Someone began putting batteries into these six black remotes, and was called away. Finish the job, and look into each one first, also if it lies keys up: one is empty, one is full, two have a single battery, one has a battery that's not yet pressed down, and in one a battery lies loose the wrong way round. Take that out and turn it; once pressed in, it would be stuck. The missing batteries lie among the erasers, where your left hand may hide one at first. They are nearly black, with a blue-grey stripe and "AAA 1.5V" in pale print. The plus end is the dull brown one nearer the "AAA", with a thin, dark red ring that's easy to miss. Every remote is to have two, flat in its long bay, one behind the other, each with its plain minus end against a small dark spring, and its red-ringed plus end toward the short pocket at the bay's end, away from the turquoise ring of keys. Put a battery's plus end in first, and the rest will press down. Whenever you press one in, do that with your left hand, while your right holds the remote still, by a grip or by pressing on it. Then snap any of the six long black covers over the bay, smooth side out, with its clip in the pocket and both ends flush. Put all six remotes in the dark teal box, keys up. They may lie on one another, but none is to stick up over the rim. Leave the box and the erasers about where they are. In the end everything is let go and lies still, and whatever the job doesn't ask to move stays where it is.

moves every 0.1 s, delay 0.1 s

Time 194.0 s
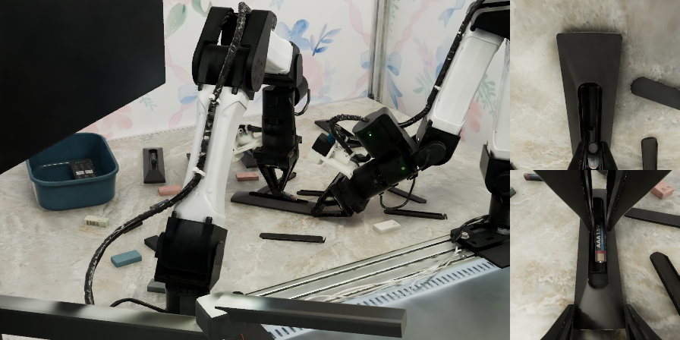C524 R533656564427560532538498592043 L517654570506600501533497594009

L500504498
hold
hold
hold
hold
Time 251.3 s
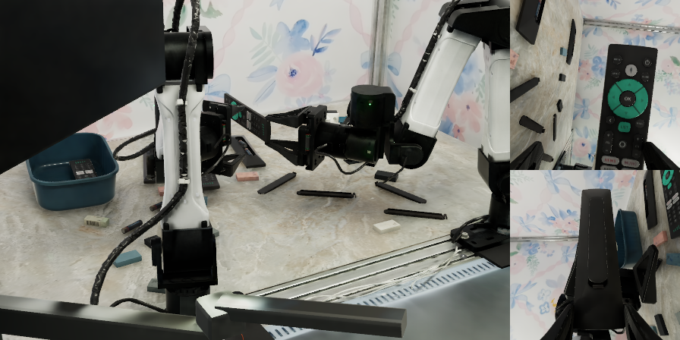C524 R512619565410506542505600496043 L499627577563506577496401510084

R499498498 L502469511513498503500
R499498498 L503469511512498503500
R499498497 L503469510512499502500
R498498496 L502470508512499502500
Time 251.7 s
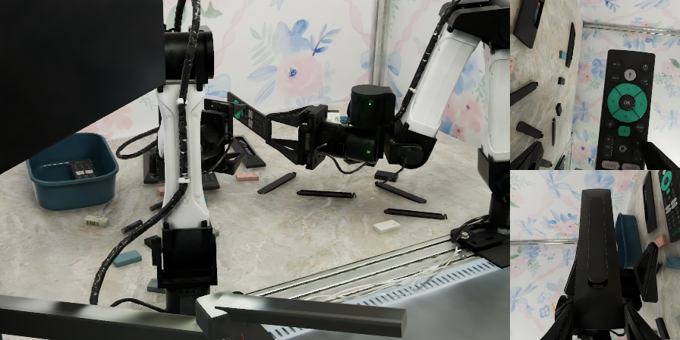C524 R513619566411506545505600496043 L499627579562506578497401510084

R498500496500497500490 L501471506512500502500
R498501496500497500490 L502471504512500502500
R498501496500497500490 L502470504512500502500
R498501496500497500490 L502470504512500502500
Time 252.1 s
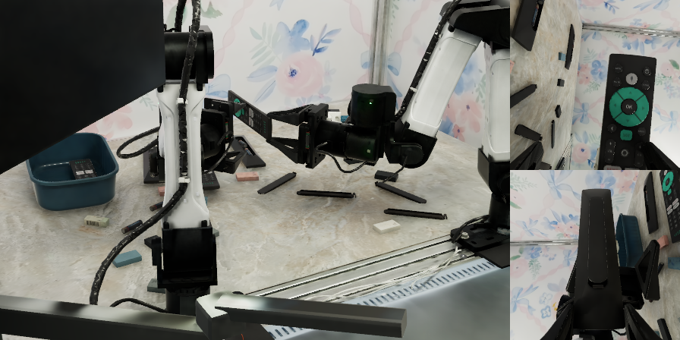C524 R513619566411506545504600496043 L499627580561505579497400509084

R498501496 L502471503511500502500
R498502496 L503474502510501502500
R498503496501497498490 L504478500508501502500
R498505497501498498490 L504483499507502502500
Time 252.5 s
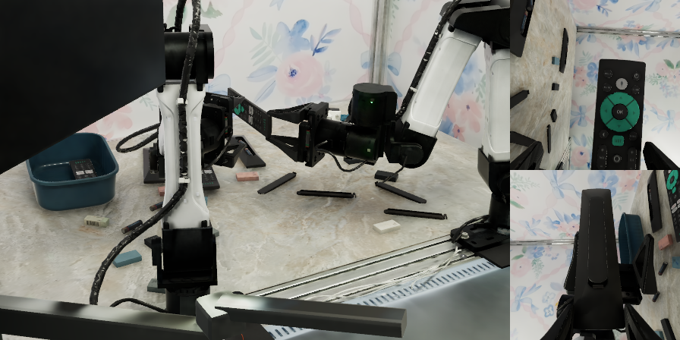C524 R512617566410504544502600495043 L499624581560502580497400505084

R499508497501498496490 L504488498505502502500
R503506505500503497490 L497499499
R504504510500506498490 L493508499497498500500
R504502510500507499490 L494510500496498500500
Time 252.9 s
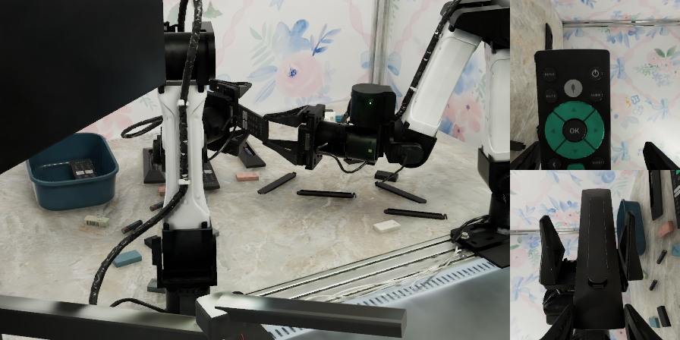C524 R511619562407506537505600496043 L501618581563497578499400496084

R504500510500506501490 L495510500496499499500
R504499508500505501490 L495510500496499499500
R503499506500504501490 L496510499496499499500
R502499503 L498509499496499499500
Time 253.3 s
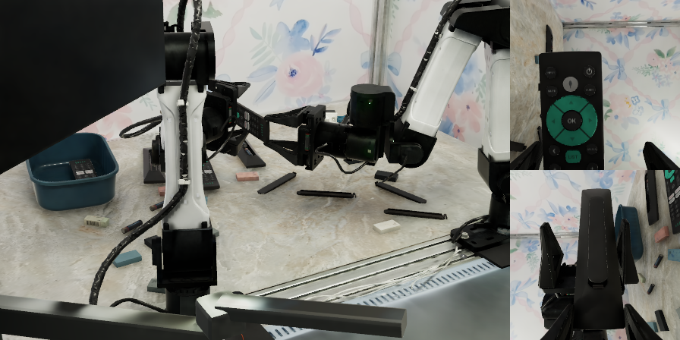C524 R512619564409507541505600496043 L500618581562497578499400496084

R501499502 L500509499497500499500
L500506500
L500504501
L500503501
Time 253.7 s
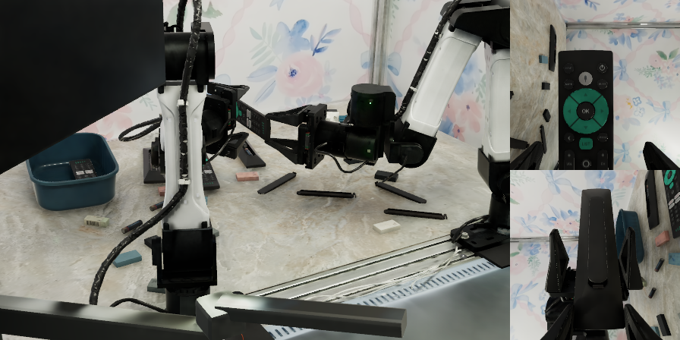C524 R512619565410506542504600496043 L500619581562498578499400498084

hold
R500502499
R500502499
R500502499
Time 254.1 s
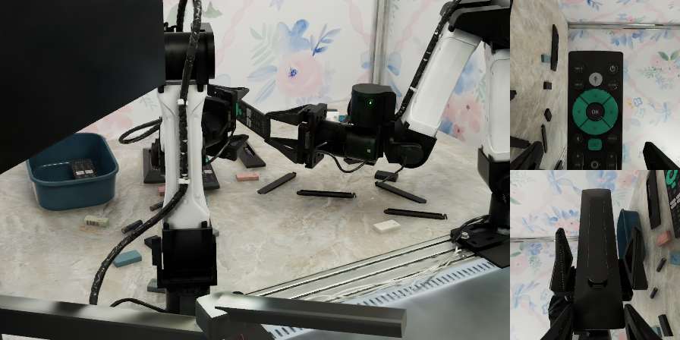C524 R512618565410505542504600496043 L500620581562499578499400500084

R500502499
R500502499
hold
hold
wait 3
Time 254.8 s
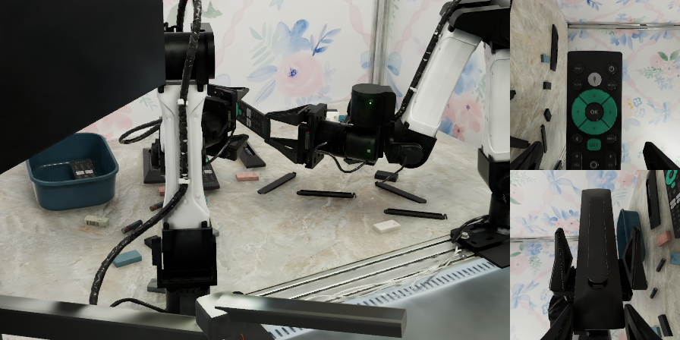C524 R512618565410505542504600496043 L500620581562499578498400499084

hold
hold
L500500500500500500460
L500500500500500500460
L500500500500500500464
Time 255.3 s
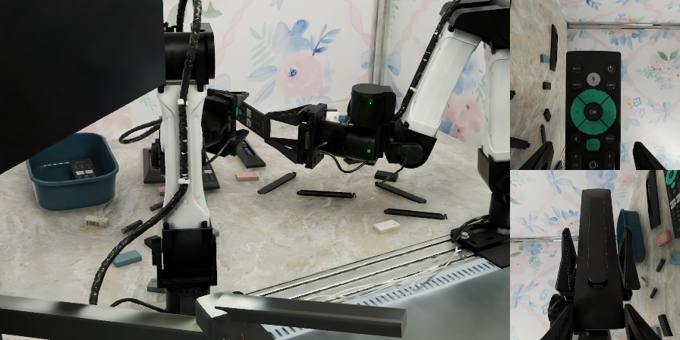C524 R512618565410505542504600496043 L500620581562498578498400499055

L500500500500500500485
L500499500500500500487
L500499500500500500487
L500499500500500500487
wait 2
R500501500500499499523
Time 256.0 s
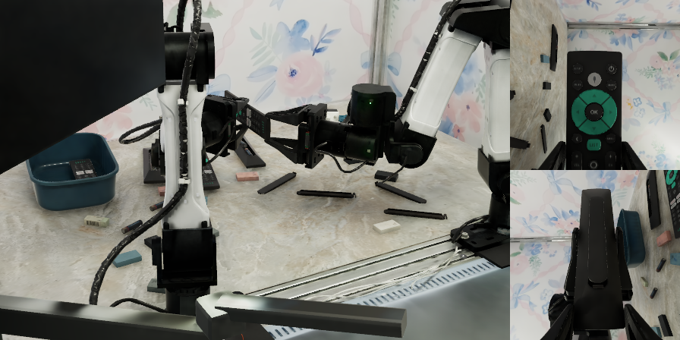C524 R512618565410505542504600496043 L500620581562498578498400499044

R500501500500499499523
R500501500500500499516
hold
hold
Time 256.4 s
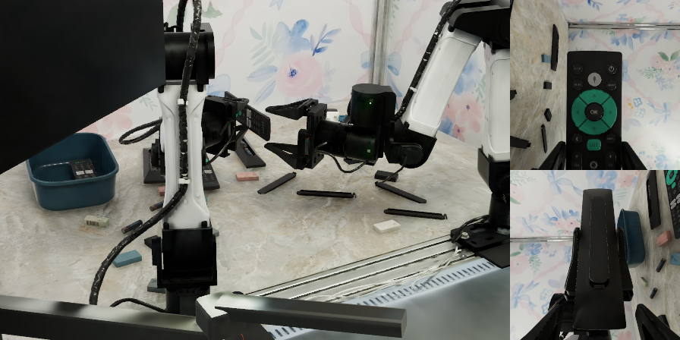C524 R512618565410505542504600496064 L500620581562499578498400500044

hold
R512504501501500498500 L490499496500500503490
R525507502501500497500 L480499492498500506490
R524511511504501491500 L472499492497499511490
R516509520507502486500 L472497493497500515490
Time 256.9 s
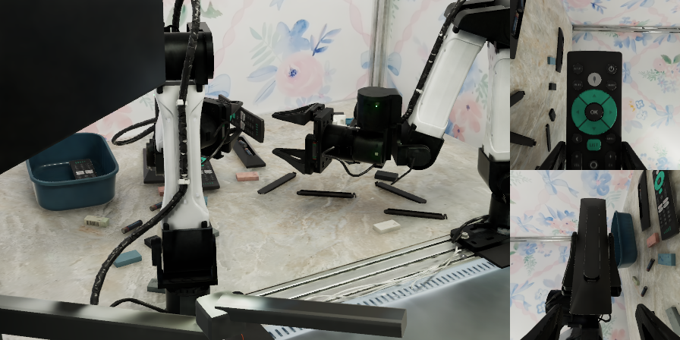C524 R516621565410509542508600497064 L496621580561502579500400503044

R504511527509502482500 L476499495496502517490
R500517530510502477500 L477501498495503518490
R494520529510501475500 L476504498494503519490
R492518528510500474500 L475505498493503519490
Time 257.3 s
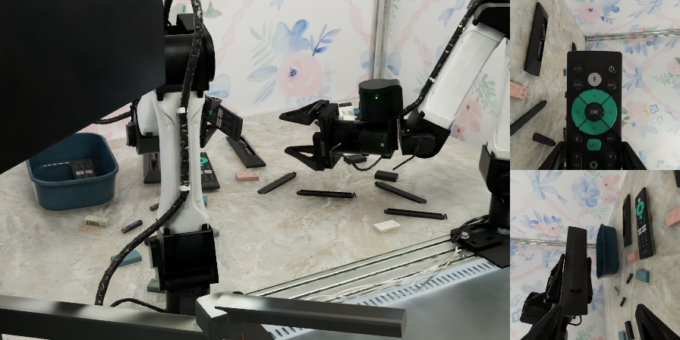C524 R519624573414520547525597504064 L485620580558514580515401507044

R492518528510500474500 L474506497493503520490
R493518529510501474500 L473505497493503520490
R493518529510501474500 L471505496492504521490
R492521530510502473500 L468505497491503523490
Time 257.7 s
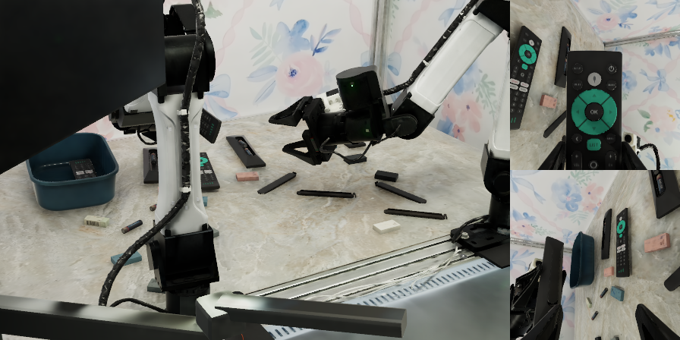C524 R516626581421534550546588513064 L475621581554530579533406513044

R493524531510502472500 L463507499490502525490
R494524532510502472500 L460513499488502526490
R496522534510503473500 L458519498486501526490
R497521535511504473500 L457520497485501526490
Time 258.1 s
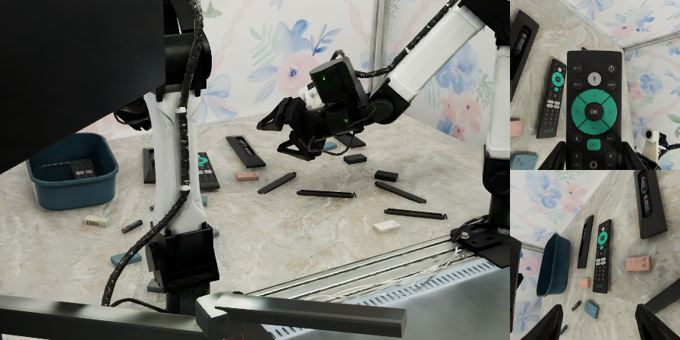C524 R512631589431548554566572521064 L462619583544546577554418518044

R497520536511505473500 L457518497485501526490
R498520536512505473500 L456516498486501527490
R499520537512506473500 L455515498486501527490
R500520537512506473500 L454515497486501527490
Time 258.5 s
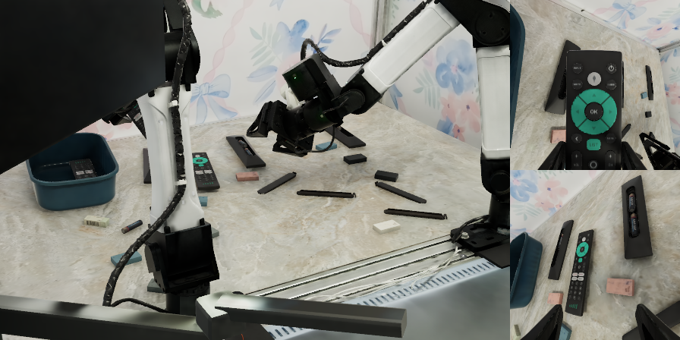C524 R507636597444557560581552526064 L447622584530564571572436527044

R501520537512506473500 L453515498486501527490
R502519537512506473500 L453515498486500527490
R503520537512506473500 L452515499486500527490
R503520537512506473500 L452515499486500527490
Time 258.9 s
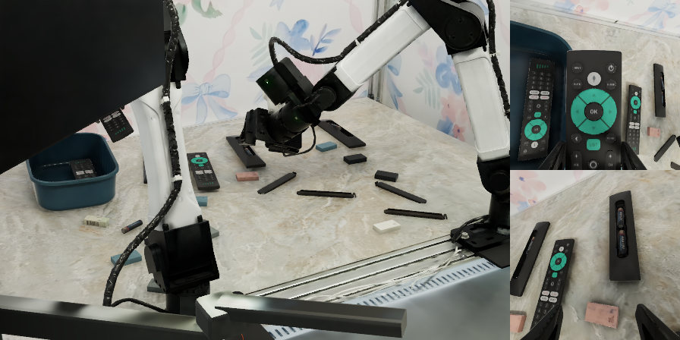C524 R503641606460562568592528529064 L433624586511576564586460533044

R504524535511506475500 L451516500486500527490
R505528533510506478500 L450517499486500528490
R508521525508505484500 L453519499487499527490
R509512518505505490500 L458519499488499524490
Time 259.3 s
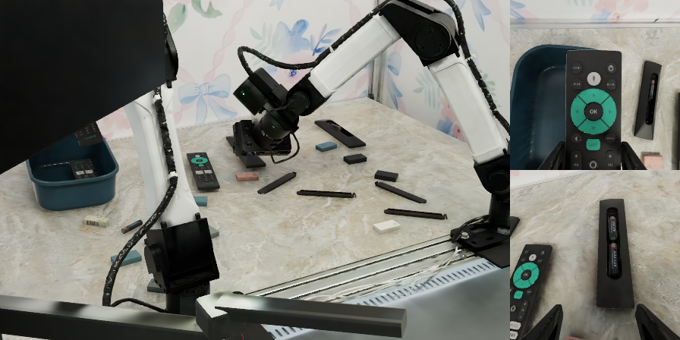C524 R501649613474562574596505529064 L419628587491583555592487536044

R508501512504504495500 L464515501491499521490
R505497511504504498500 L470512503495500516490
R504497511503504499500 L477509504497500512490
R503497511503505499500 L481508504499500509490
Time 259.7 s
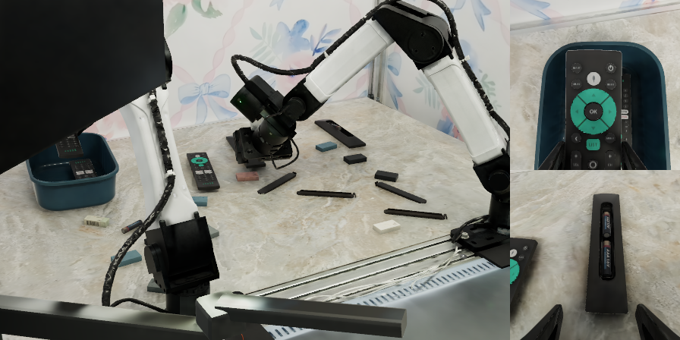C524 R502651614478562575596499529064 L410634586477585547593505536044

R503498509502504500500 L485510503499500507490
R502500506501503500500 L488511502499500506490
R503504502 L490513501498500504490
R502505500 L491516500498499503490
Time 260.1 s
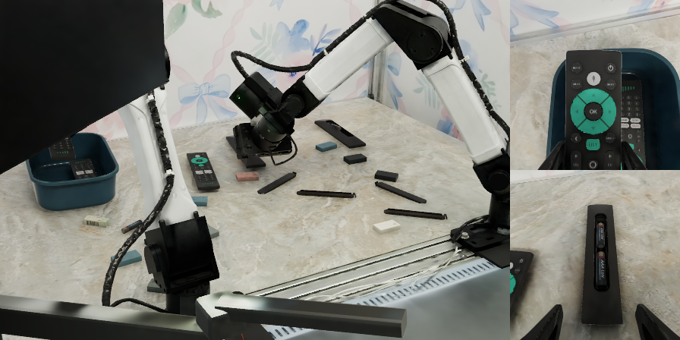C524 R502650617481560578597498526064 L407635587473583548593510536044

R501504499 L491517500497499503490
L492515499498499503490
L493511499498500503490
L495509499
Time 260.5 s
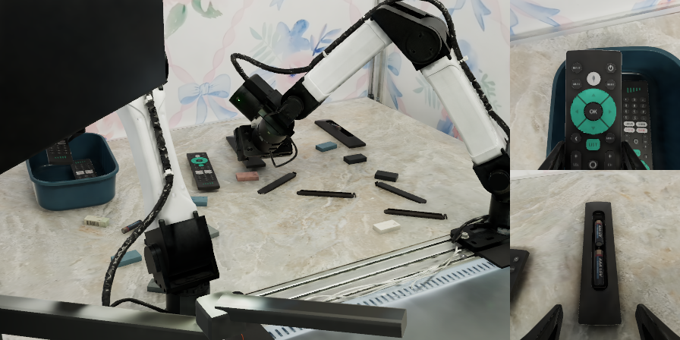C524 R503651617482561577597497525064 L406638588472583547593511536044

L495507499
L496508499
L496508498
L497508498
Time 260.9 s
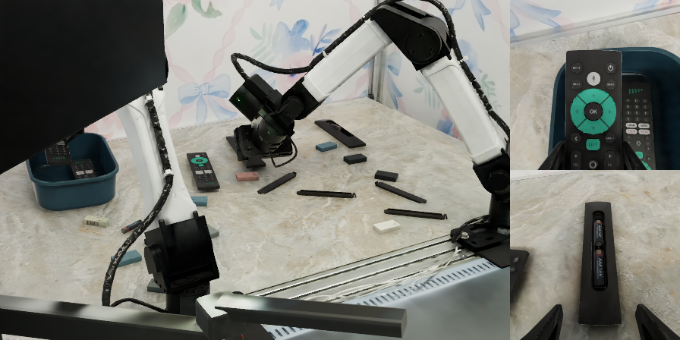C524 R503651617482561577597498525064 L405638588471583548593512535044

L498506498
L499503499
hold
hold
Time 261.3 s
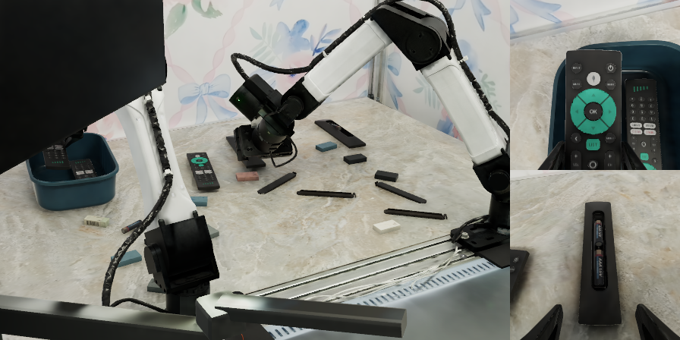C524 R503651617482561577597498525064 L404640587470584546592514535044

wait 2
R500508500 L501514499497500497490
R501515501501500500500 L502528499495500495490
R501520501 L502540498493499494490
R501522501 L503543497492499494490
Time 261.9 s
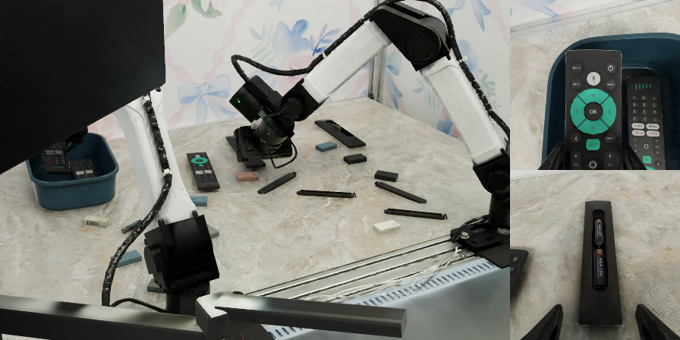C524 R503652617482561577597498525064 L404645587472586543593513535044

R500514502 L503532497494500495490
R498504502 L502522498496500496490
R498499502 L502513499498500497490
L501509499
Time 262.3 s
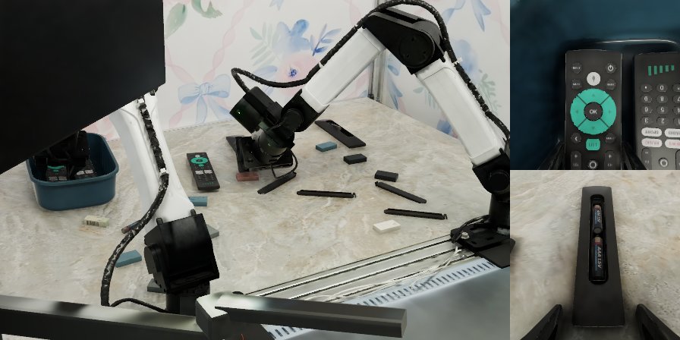C524 R503657617482561577597497525064 L405657586476590537593511534044

L501504500
hold
L501502500
L502502499
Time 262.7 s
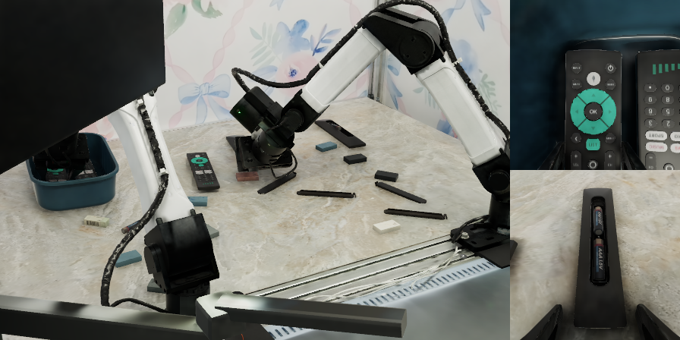C524 R503657617481560578597498525064 L405658586476590537593511534044

R501501501500500499468 L502502499499499499514
R501501501500500499468 L502502499499499499507
R501501501500500499483 L502502499
R501501501500500499491 L502502499
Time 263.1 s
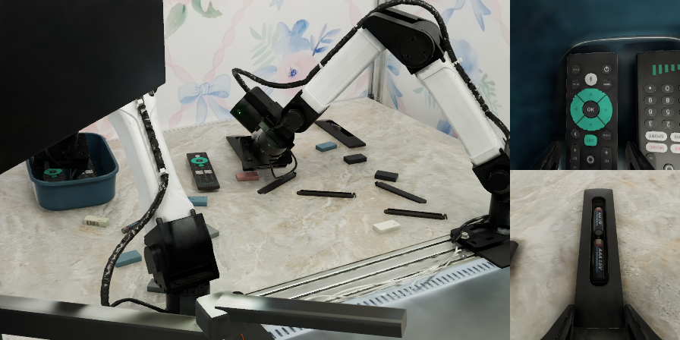C524 R503657617481560578597498525043 L405658586476590537593511534052

R501501501500500499491 L502502499
R501501501500500499491 L502502499
L502502499
R499484501501500503490 L500486501502500501500
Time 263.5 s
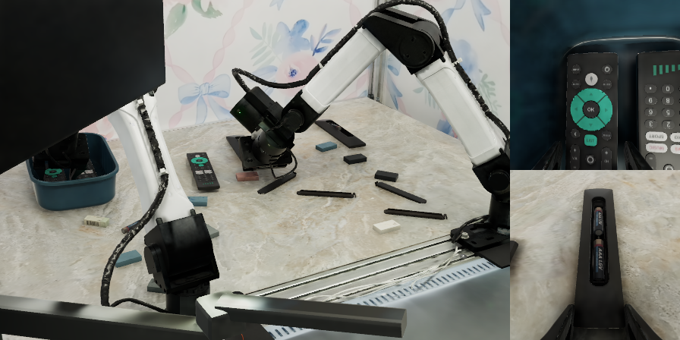C524 R503656617481560578597498525043 L405658586476590537593511535050

R496467500502500506490 L499469503504501503500
R498453497503498508490 L499465504505501503500
R499439493504495509490 L498461504506501504500
R499426491505492512490 L497457505507500505500
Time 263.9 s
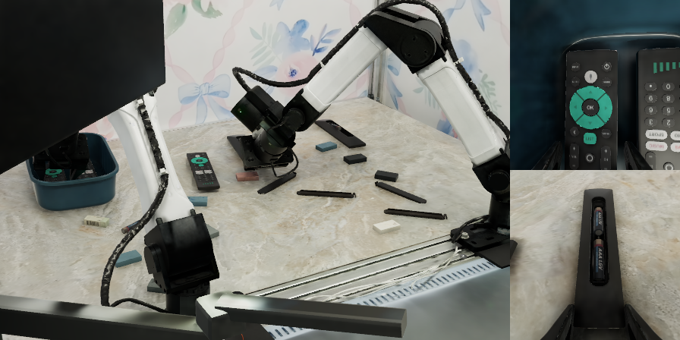C524 R504655617481560578597497526043 L405658585476590536593510535050

R493434493505493512490 L497460505507500505500
R495439487504491512490 L498460505506500504500
R498445480503489510490 L498459504506501504500
R504445473503487509490 L499457504505501503500
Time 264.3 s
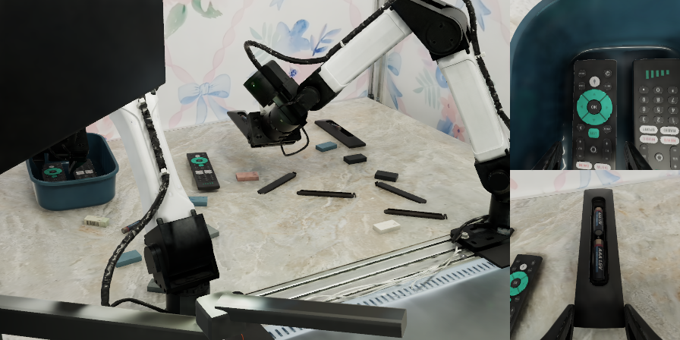C524 R506642615474557578595500531043 L405654586475589538593511535050

R498447479503489510490 L499459503505501503500
R497448473503488511490 L498455504507501505500
R500455465502487510490 L499454503509501506500
R506459457502485509490 L499451503510500507500
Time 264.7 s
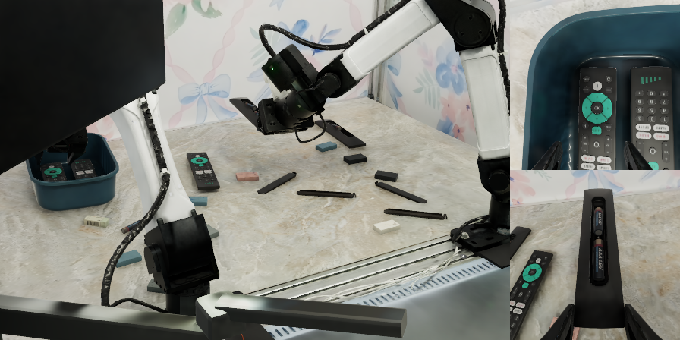C524 R511633610467555577592502538043 L404648587474588540593511536050

R501461467502488509490 L499458502509501506500
R501462467502488510490 L499468502507501505500
R503468463502487510490 L500477502505501504500
R510472454501486509490 L500482501504501503500
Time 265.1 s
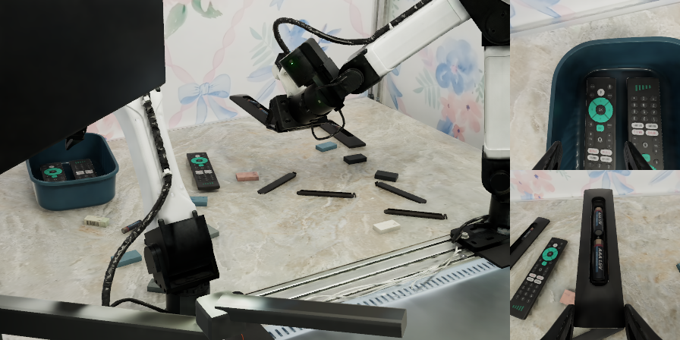C524 R515629600459555573588502548043 L404642587471585544592513536050

R502471463501488510490 L500482501504501503500
R500471465501488512490 L500482501504501503500
R503477463501488511490 L500482501504501503500
R509483455500486510490 L499484502504500502500
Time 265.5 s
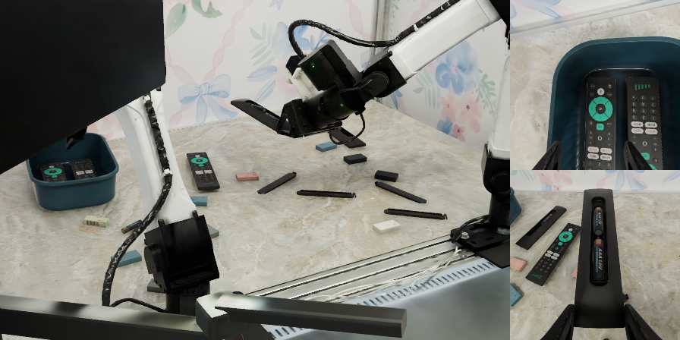C524 R521628588451554568582502558043 L404640587470584545592513536050

R502479463500488511490 L499491502
R499482465500488513490
R499488465500488513490 L501504500
R503497459500486512490 L501504500
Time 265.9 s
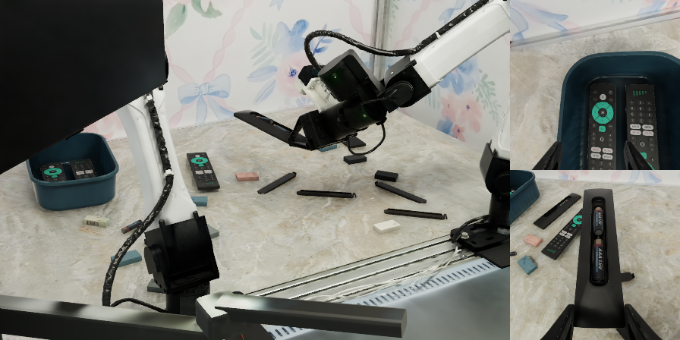C524 R526630578443554562575503566043 L404636588469582548592514537050

R498490466499488512490 L501504500
R493491471499488512490 L501504500
R490496474499488512490 L501503500
R492507470499486511490 L501503500
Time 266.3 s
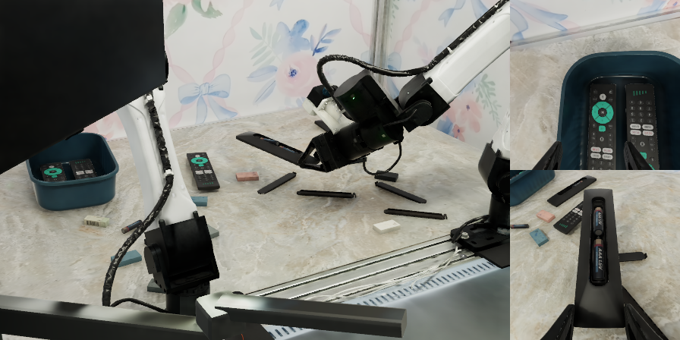C524 R529636570438554557569502573043 L404636587469582548592514537050

R491502473499488510490 L501503500
R489505477499488508490 L501503500
R487505482499488507490 L500503500
R488509483499487506490 L501503500
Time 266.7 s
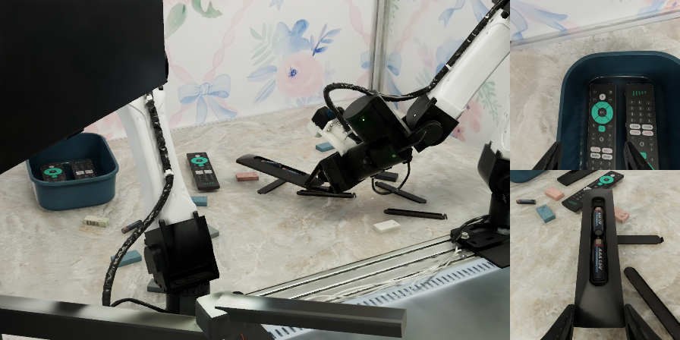C524 R531646565434556551561499579043 L404636588469582548592514537050

R489508483499488505490 L500503499
R488502485498490505490 L500503499
R486496487498492507490 L500503499
R487494489498494507490 L500503499
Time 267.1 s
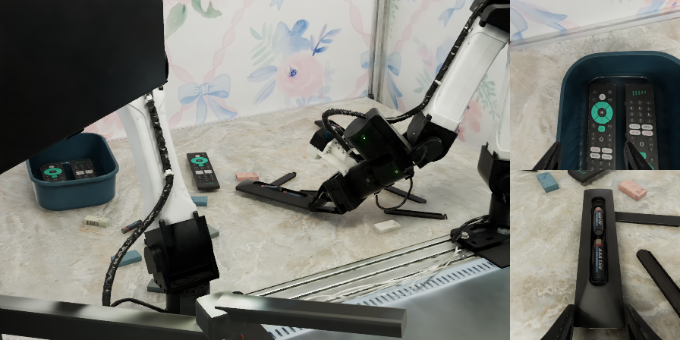C524 R532654563435560546555496584043 L404636588469582548592513537050

R489495489498495506490 L500503499
R490494490498496505490 L500503500
R490492491498496506490 L500503499
R492495492498496504490 L500503500
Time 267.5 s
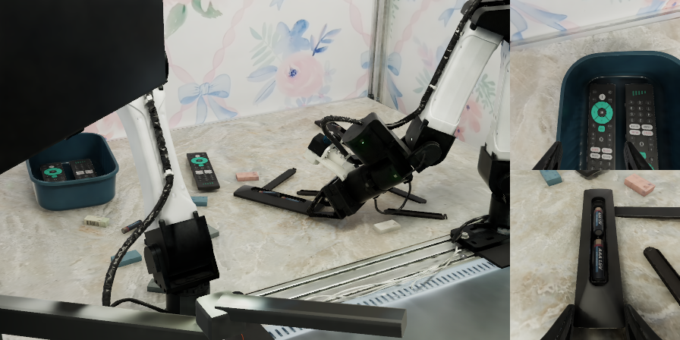C524 R532656562434560545553495585043 L404636588469582548592513537050

R493497491498496503490 L500503499
R495500491497496502490 L500502500
R496500490497497502490 L500502500
R496500491497497502490
